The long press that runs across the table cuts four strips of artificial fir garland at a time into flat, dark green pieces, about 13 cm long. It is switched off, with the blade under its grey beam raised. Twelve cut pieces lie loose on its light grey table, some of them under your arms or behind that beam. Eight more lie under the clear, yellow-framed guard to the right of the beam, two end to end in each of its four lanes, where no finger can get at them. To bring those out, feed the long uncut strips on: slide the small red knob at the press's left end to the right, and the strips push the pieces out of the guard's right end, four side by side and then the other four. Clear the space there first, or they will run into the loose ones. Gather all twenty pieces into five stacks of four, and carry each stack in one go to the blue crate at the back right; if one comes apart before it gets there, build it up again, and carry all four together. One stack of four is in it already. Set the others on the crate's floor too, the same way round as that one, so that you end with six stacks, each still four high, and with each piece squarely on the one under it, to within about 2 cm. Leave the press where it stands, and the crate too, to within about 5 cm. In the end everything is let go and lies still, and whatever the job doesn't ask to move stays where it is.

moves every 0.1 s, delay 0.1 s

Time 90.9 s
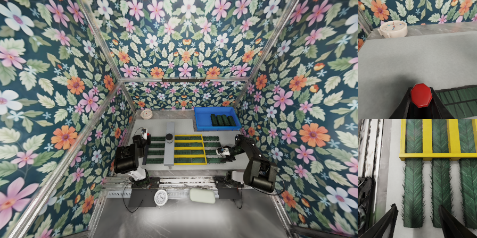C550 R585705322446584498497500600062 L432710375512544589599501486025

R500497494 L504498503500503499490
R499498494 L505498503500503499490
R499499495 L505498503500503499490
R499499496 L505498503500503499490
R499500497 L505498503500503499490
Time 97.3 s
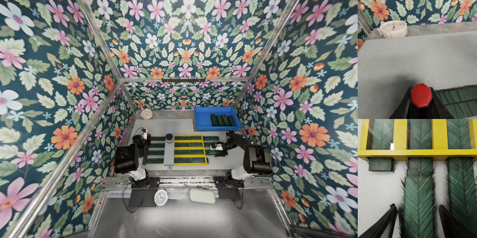C550 R579717335447585498498501600063 L432710375512544589599501486025

R500510502 L505498503500503499490
R500508501 L505498503500503499490
R500507500 L504498503500503499490
R501507499499500499484 L504498503500503499490
R502507498499500498484 L505498503500503499490
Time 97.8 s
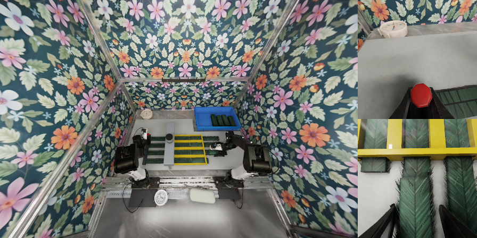C550 R578718336446584499499500600057 L432710375512544589599501486025

R503507498499500498467 L505498503500503499490
R503506498499500497476 L505498503500503499490
R504505498499500497486 L504498503500503499490
R504503498499500497487 L505498503500503499490
R505488497499500497487 L505498503500503499490
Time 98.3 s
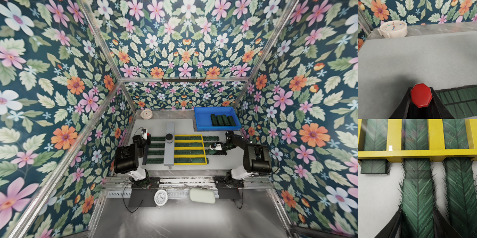C550 R578718336445583499499500600038 L432710375512544589599501486025

R507473496499500497490 L505498503500503499490
R513462491499500497490 L504498503500503499490
R518454489 L504498503500503499490
R515465488 L505498503500503499490
R507479487 L505498503500503499490
R501489489498497500490 L505498503500503499490
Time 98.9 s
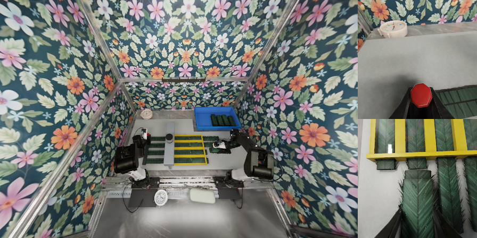C550 R583708335447585500501501600038 L432710375512544589599501486025

R500491493 L505498503500503499490
R501491496 L505498503500503499490
R501491498 L504498503500503499490
R501492500 L504498503500503499490
R501493501 L505498503500503499490
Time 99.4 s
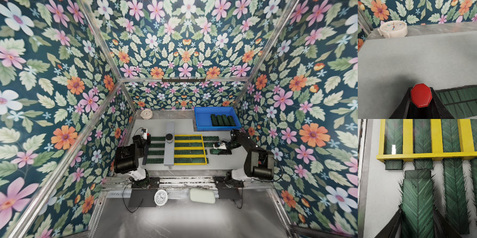C550 R583707333447585497499502600038 L432710375512544589599501486025

R501496500 L505498503500503499490
L505498503500503499490
L505498503500503499490
L504498503500503499490
L504498503500503499490
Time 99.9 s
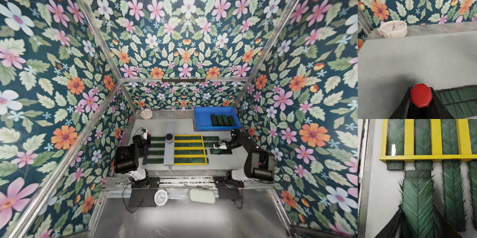C550 R583706333447585498498502600038 L432710375512544589599501486025

L505498503500503499490
L505498503500503499490
R497504513 L505498503500503499490
R493507525 L505498503500503499490
R490511537 L505498503500503499490
R487515544 L504498503500503499490
R486516545 L504498503500503499490
R486516545 L505498503500503499490
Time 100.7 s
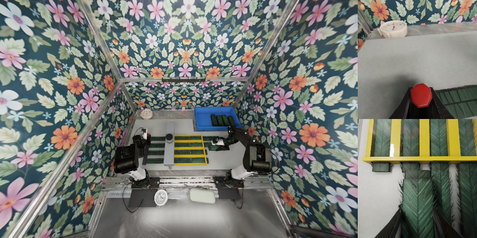C550 R580708344448585497497502600038 L432710375512544589599501486025

R488518536 L505498503500503499490
R491521526 L505498503500503499490
R494517515 L504498503500503499490
R495512509 L504498503500503499490
R495508506500500501525 L505499503500503499490
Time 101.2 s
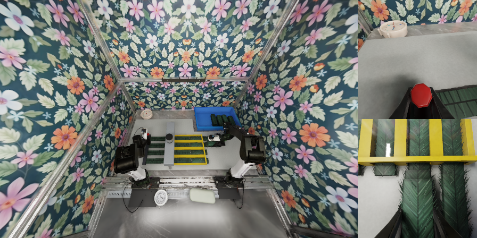C550 R578713353448585498498501600038 L432710375512544589599501486025

R495507504500500501525 L505498503500503499490
R495507503499500501517 L505498503500503499490
R495507503 L505498503500503499490
R500509502 L504498503500503499490
R506509501 L504498503500503499490
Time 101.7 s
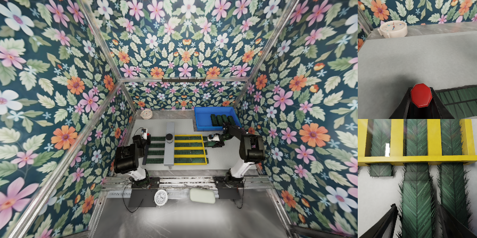C550 R577715354448585497498502600062 L432710375512544589599501486025

R506509500 L505498503500503499490
R504510499 L505498503500503499490
R503512498 L505498503500503499490
R502514497 L504498503500503499490
R502513495 L505498503500503499490
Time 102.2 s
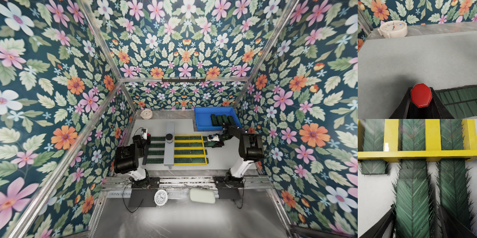C550 R578718355448585498498501600062 L432710375512544589599501486025

R502510496 L505498503500503499490
R502509495499499501487 L505498503500503499490
R502510494499499500487 L504498503500503499490
R503509493498499500468 L504498503500503499490
R503509494498500500475 L505498503500503499490
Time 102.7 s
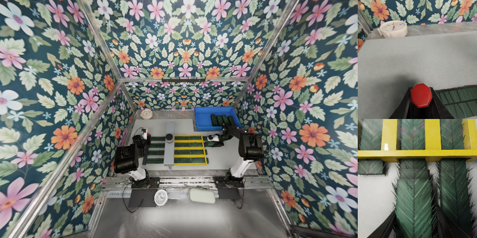C550 R577718355447585499498500600039 L432710375512544589599501486025

R504507494498500499486 L505498503500503499490
R504505494498500499487 L505498503500503499490
R504493494498500499487 L505498503500503499490
R505481493 L504498503500503499490
R511471489 L504498503500503499490
R516462487 L505498503500503499490
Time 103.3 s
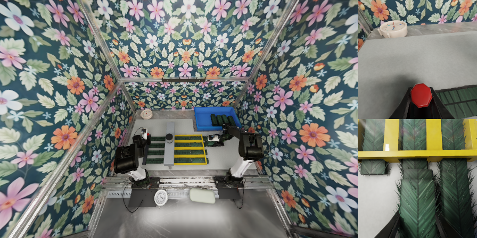C550 R578717354447585497498503600038 L432710375512544589599501486025

R517462485 L505498503500503499490
R515467483 L505498503500503499490
R509478484 L504498503500503499490
R504486488 L505498503500503499490
R502489492 L505498503500503499490
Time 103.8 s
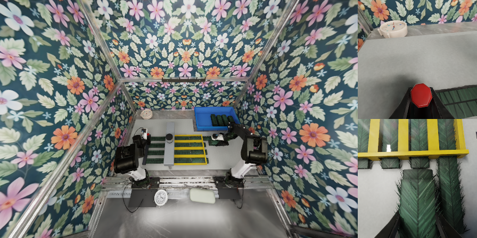C550 R583709351447585497499503600038 L432710375512544589599501486025

R501489495 L505498503500503499490
R501489496 L504498503500503499490
R501489497 L504498503500503499490
R501491498 L505498503500503499490
R501494498 L505498503500503499490
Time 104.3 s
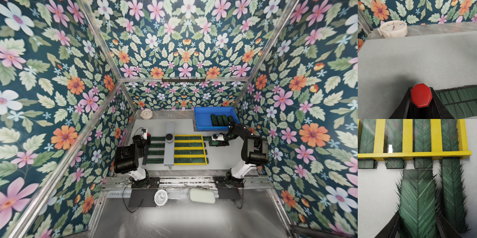C550 R583706351447585497498502600038 L432710375512544589599501486025

R501498498 L505498503500503499490
L505498503500503499490
L504498503500503499490
L504498503500503499490
L505498503500503499490
R496503512 L505498503500503499490
R492507524 L505498503500503499490
R488510536 L505498503500503499490
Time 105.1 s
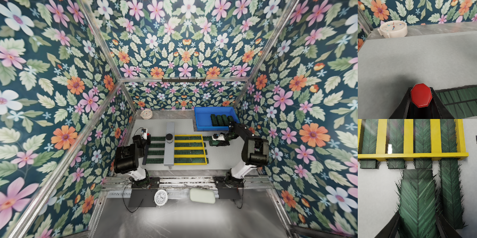C550 R584705352447585498498501600038 L432710375512544589599501486025

R484516542 L504498503500503499490
R483519543 L504498503500503499490
R483519543 L505498503500503499490
R487521534 L505498503500503499490
R490524525 L505498503500503499490
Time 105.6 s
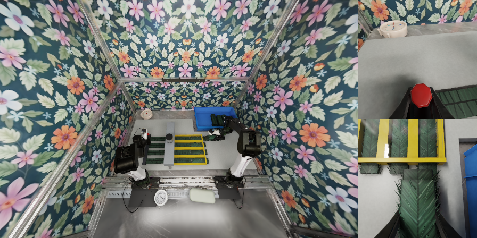C550 R579710367448585497497501600038 L432710375512544589599501486025

R493520514 L505498503500503499490
R495515510 L504498503500503499490
R495510508501501501527 L504498503500503499490
R495508507500501501527 L505498503500503499490
R495509506500501501518 L505498503500503499490
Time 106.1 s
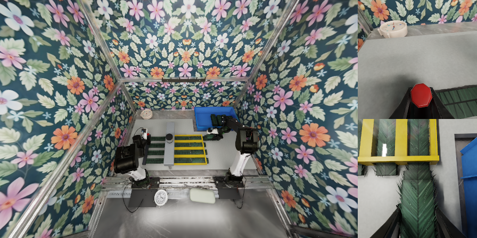C550 R578713370448585498498501600064 L432710375512544589599501486025

R495509505 L505498503500503499490
R501511504 L505498503500503499490
R507512502 L505498503500503499490
R507511501 L504498503500503499490
R505511500 L504498503
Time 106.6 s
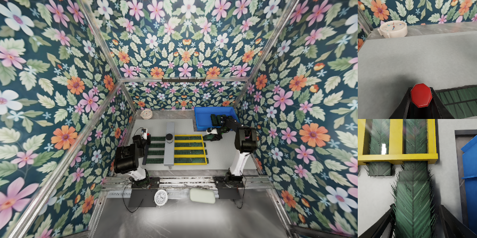C550 R578716371448585498499502600064 L432710375512544589599501486025

R504512499 L505498503500503499490
R503515498 L505498503500503499490
R503515496 L505498503500503499490
R502513496 L505498503500503499490
R503512495499499500484 L505498503500503499490
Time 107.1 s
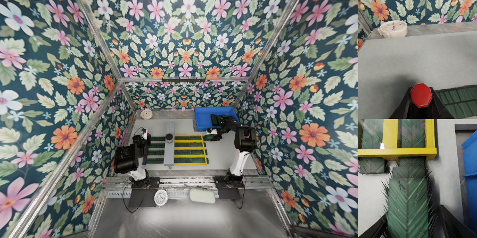C550 R578718372447585499499500600064 L432710375512544589599501486025

R503512495498499500484 L504498503500503499490
R503512495498499499468 L504498503500503499490
R504511495498499499476 L505498503500503499490
R504509495498499499486 L505498503500503499490
R504506495498499499486 L505498503500503499490
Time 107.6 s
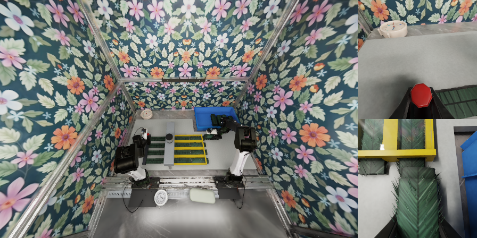C550 R578718372446584499499500600039 L432710375512544589599501486025

R504487495498499499486 L505498503500503499490
R504468495 L504498503500503499490
R504447500498503499490 L504498503500503499490
R503431505499507499490 L505498503500503499490
R503430512500516500490 L505498503500503499490
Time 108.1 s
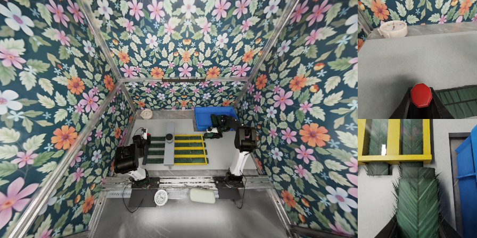C550 R578710375447585499500501600039 L432710375512544589599501486025

R503435515499522500490 L505498503500503499490
R502456508498519500490 L505498503500503499490
R502473501497513500490 L504498503500503499490
R502484495497507500490 L504498503500503499490
R502486495499504500490 L505498503500503499490
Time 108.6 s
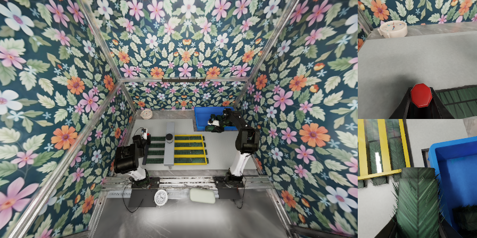C550 R579697379448585507517502599039 L432710375512544589599501486025

R502485496 L505498503500503499490
R502485498 L505498503500503499490
R502486498 L505498503500503499490
R501488500 L505498503500503499490
R501492500 L504498503
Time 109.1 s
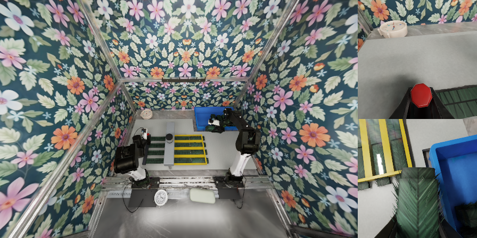C550 R579694378448585508519502598039 L432710375512544589599501486025

R501498501 L504498503500503499490
L505498503500503499490
R500502500 L505498503500503499490
R500502501 L505498503500503499490
R499502501 L505498503500503499490
R500502500 L505498503500503499490
R500502501 L504498503
R499502500 L504498503
R500502500 L505498503500503499490
R500502500 L505498503500503499490
R500502509500507500490 L505498503500503499490
R500502517500513500490 L505498503500503499490
R500502526500520500490 L504498503
